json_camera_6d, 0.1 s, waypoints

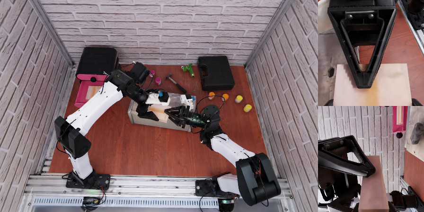R 37 31 812, -97 -23 13, 0 51 86, 21. L -2 22 805, 65 53 54, -29 84 -47, 72. Camera 961, 1 -48 -88
{"right": {"position": [0.037, 0.031, 0.812], "rotation": [0.260, -0.830, 0.494, -0.004, 0.511, 0.860], "gripper": 0.021}, "left": {"position": [-0.002, 0.022, 0.805], "rotation": [0.700, -0.151, -0.698, -0.285, 0.837, -0.467], "gripper": 0.072}}

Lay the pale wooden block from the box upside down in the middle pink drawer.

{"right": {"position": [0.037, 0.030, 0.812], "rotation": [0.264, -0.825, 0.500, 0.004, 0.519, 0.855], "gripper": 0.048}, "left": {"position": [-0.002, 0.022, 0.805], "rotation": [0.697, -0.155, -0.700, -0.286, 0.835, -0.470], "gripper": 0.055}}
